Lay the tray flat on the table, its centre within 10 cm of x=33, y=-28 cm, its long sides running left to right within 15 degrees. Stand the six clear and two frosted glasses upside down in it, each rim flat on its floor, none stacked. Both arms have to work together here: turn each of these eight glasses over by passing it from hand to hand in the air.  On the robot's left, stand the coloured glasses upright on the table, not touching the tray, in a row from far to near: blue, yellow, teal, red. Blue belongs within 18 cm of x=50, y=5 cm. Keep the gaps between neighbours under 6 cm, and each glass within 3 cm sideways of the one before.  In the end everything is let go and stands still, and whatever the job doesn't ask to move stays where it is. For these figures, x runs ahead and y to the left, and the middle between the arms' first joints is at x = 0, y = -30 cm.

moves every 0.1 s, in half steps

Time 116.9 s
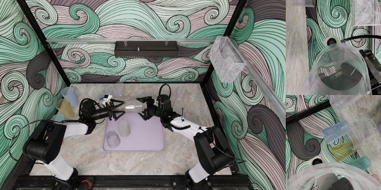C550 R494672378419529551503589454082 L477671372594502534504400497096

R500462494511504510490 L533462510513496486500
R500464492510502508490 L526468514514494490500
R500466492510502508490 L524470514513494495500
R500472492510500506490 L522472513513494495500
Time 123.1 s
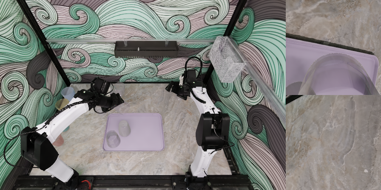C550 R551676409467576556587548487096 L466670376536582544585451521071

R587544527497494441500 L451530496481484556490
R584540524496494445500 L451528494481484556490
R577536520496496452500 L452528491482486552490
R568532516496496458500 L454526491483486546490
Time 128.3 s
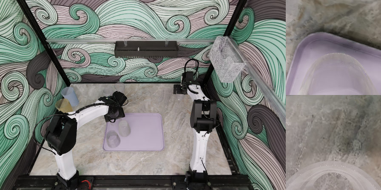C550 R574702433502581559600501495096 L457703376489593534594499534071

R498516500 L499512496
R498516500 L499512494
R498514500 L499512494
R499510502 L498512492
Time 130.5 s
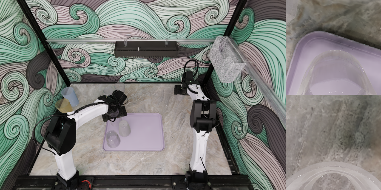C550 R573703431500584555600505492081 L458699375491594534594497534096

R446426464501502529490 L506422492507506478500
R432422457501502535490 L507428496507508471500
R419434448498502540490 L510434499508510467500
R424454445493502537490 L510444499508510467500
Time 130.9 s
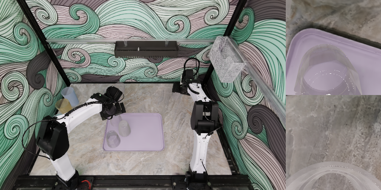C550 R566695427490583555597520489081 L459691375504593536593484532096

R419458440492502541490 L514444499512512464500
R414454439492504543490 L518444499513514460500
R424454443496502540490 L519448501513514462500
R418446444496502542490 L520442505514514459500
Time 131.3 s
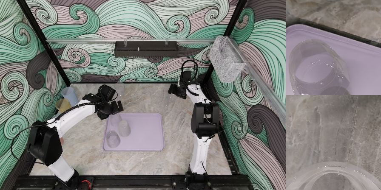C550 R556694419477583551592536484081 L460686374520591537590468529096

R414442445497502546490 L524440506516514457500
R422446454498502542490 L522444505517514461500
R417444451499502544490 L524442504518514458500
R413442450499504546490 L526438506520516456500
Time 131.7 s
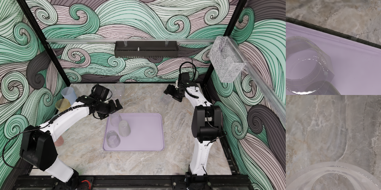C550 R546690412465580549583551478081 L461683373535585539584453526096

R422446454500502541490 L525440508519514460500
R418440453501502543490 L525438508520514458500
R416438453502502547490 L527436508522516455500
R425444455501502543490 L522440505521514460500
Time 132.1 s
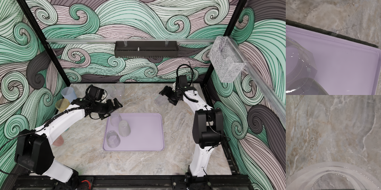C550 R537687405453574548572564473081 L462680373550576540576439521096

R420442452501502545490 L524436506522514455500
R416438453502502547490 L526434506523514453500
R425442455503500543490 L524436506522514457500
R420438454501500545490 L524434506524514455500
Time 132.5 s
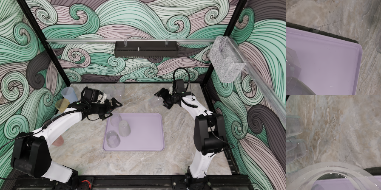C550 R527684398442566548558575467081 L464678373564566541565426517096

R420434454502502547490 L524430506525514452500
R429440456503502543490 L522434505524514457500
R424438453503502545490 L522432505526514454500
R420434454504502548490 L522428505529514451500
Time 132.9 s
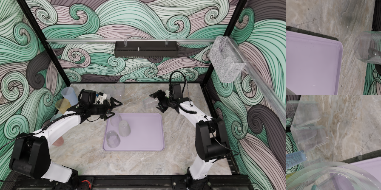C550 R517681392433556549542583462081 L466677373575552541551415513096

R430438458504502542490 L519434501528514456500
R427434457503500545490 L517430504528514456500
R425428457504502548490 L519424503531516453500
R436434458505502544490 L517430502529514458500
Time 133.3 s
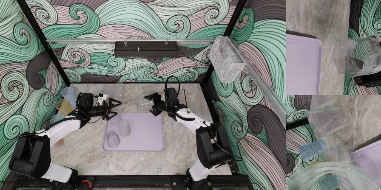C550 R507678385426545549525587458081 L468674373584535541535407508096

R431432456505502544490 L516438500528514454500
R432428457505506546490 L517442502529516449500
R441432463508506541490 L525448502529516449500
R454436472509506535490 L533444500529514453500
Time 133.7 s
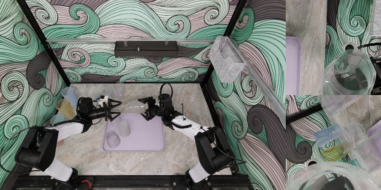C550 R497675378420535549510588454081 L470675374590518540517402506096

R477440491511506526490 L547432496532512463500
R492446500513506517490 L554428493532510471500
R498454499513504511490 L549434490530508478500
R499462494514500507490 L539448498523502486500
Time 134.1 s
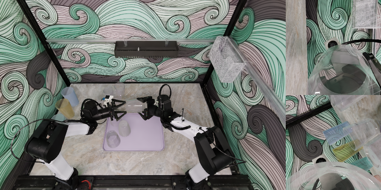C550 R495672378419529552501588453081 L478672373594503535503400499096

R498464492514500507490 L528456505520498489500
R498466492514498505490 L524460506518498491500
R496470493512498505490 L523460509519498493500
R497478497509498502490 L519460510517498494500
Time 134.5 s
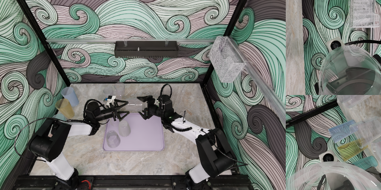C550 R495669377419525553499590457081 L482671372594501535501400499096

R498492499 L515460511517498494500
R497496497 L517466508516498496500
L517468508516498496500
L518470508516500496500
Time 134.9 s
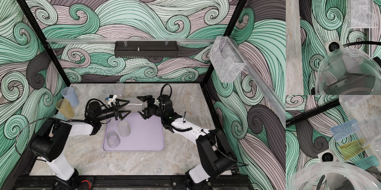C550 R495668377419524553499591458081 L484670373593500536501400497096

L512472507514500497500
L508472508514500497500
L505474505514498497500
L505474505514498497500
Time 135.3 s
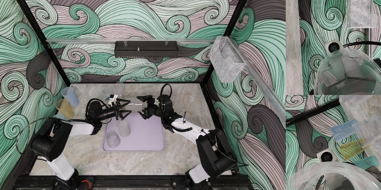C550 R495668377419524553499591458081 L485670373593500536501400497096

L503474505514500497500
L503474505514500497500
L503474505514500497500
L503478503512500497500
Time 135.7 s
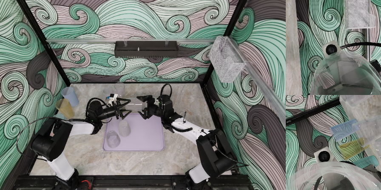C550 R494667377418523553499591459081 L486668374593498536500400495096

L500484502510500498500
L500492500506500499500
hold
R500504502
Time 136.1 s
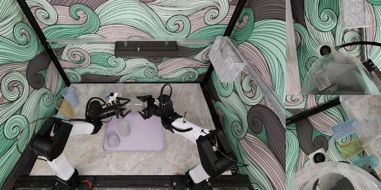C550 R494667377418523553499591459081 L486666374593496536499400491096

hold
hold
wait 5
L500500500500500500460
L500502500500500500460
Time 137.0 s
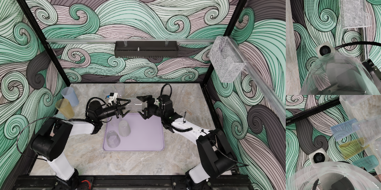C550 R494667377418523553500591459081 L486666374593496536499400491074

L500502500498500500478
L500502500498500500485
L500502500498500500485
L500502500498500500485
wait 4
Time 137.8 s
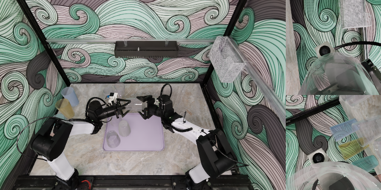C550 R494667377418524553500591459081 L486666374593496536499400491070

R500500500498500500516
R500502500498500500516
R500502500500500500513
hold
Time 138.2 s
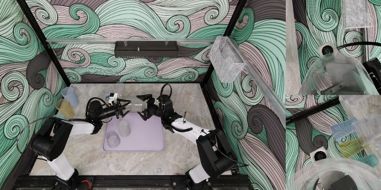C550 R494667377418523552500591459096 L486667374593497536500400492070

L500494500
L500494500
R506500500 L500494500
R514500499 L500494500
R535498491 L500494500
R554496484 L500494500
R576494475 L494494500
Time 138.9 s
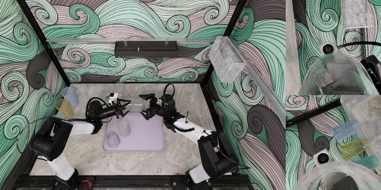C550 R499667377418523553498591458096 L486667374593497536499400492070

R584494466 L487496499
R572496467 L485498498
R570502466499494496500 L481500490502502508490
R571514463497492495500 L474502486504504516490
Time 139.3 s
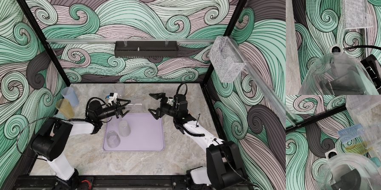C550 R513663376419520556496592461096 L485667374593498536501400492070

R551522464495492495500 L476502486503504514490
R539522467495492495500 L483500473506506523490
R525520469495492495500 L493508465506508533490
R515520471495492495500 L499512455505510546490
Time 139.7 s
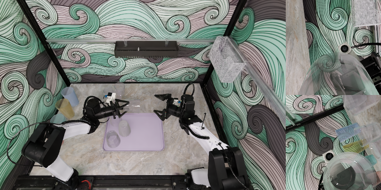C550 R520663374419521554497592460096 L482667372593507536512401490070

R513518476495496497500 L505510453509512551490
R502520477495496497500 L507516453508512556490
R501520479495496497500 L506530451505510559490
R501518481495496497500 L502540450501508560490
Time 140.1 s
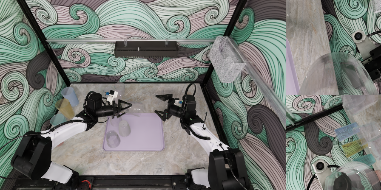C550 R520663373418522554498592460096 L485666367591527532534408482070

R501518481495496497500 L496540452501506560490
R500514485 L494534450503506561490
R502510491 L492528451505506561490
R501506498 L490522451505508561490
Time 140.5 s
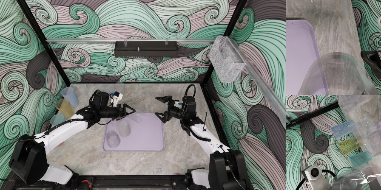C550 R520665371418524552500591458096 L487669361581550530557421479070

L488522452505506561490
L484522452505506561490
L483526451505506561490
L480532453503504561490
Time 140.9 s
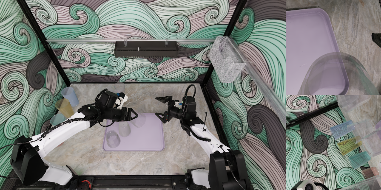C550 R520665371418524552500591458096 L489668355567567530574439471070

L479536458502504564490
L480538460502502564490
L475538459502502565490
L473534459502502564490
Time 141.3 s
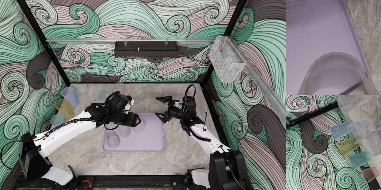C550 R521665371418524552500591458096 L492670348549581531586461466070

L468530465502500557490
L466528473501500551490
L463526476499498546490
L466522478501500543490
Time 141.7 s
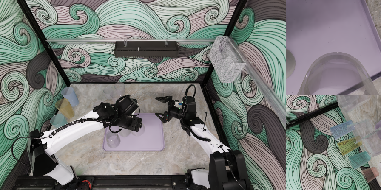C550 R521665371418524552500591458096 L492672345533589532591479464070

L467520475500500541490
L470516479501500535490
L469516483500498531490
L467516486499496529490
